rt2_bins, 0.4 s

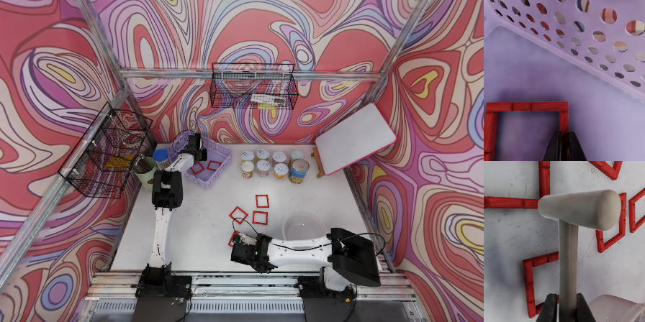R 152 -73 54, 57 -12 -81, 76 -31 58, 12. L 653 253 23, 68 1 -73, 0 -100 -1, 7. Camera -101 17 896, 63 0 -78, 0 -100 1

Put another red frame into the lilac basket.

0 128 128 128 127 128 128 255 128 127 128 128 129 128 255
